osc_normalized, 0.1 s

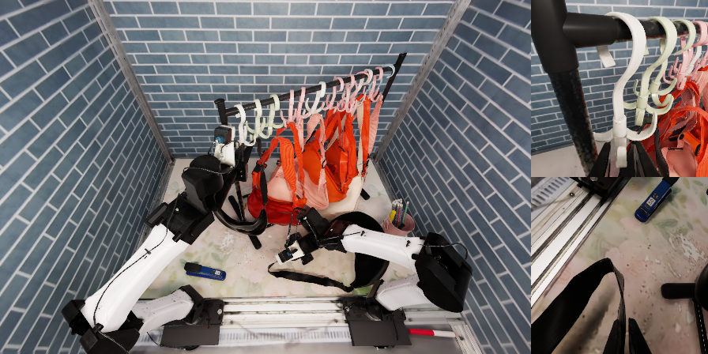R 149 -3 109, -15 70 -70, 87 43 25, 7. L 321 135 477, 96 -27 -2, -27 -96 -1, 21. Camera -124 72 881, 64 -2 -77, -2 -100 1

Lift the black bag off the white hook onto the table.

[0.001, -0.006, -0.027, -0.010, 0.023, 0.001, 1.00, 0.000, -0.001, -0.003, 0.000, 0.000, 0.000, 0.52]
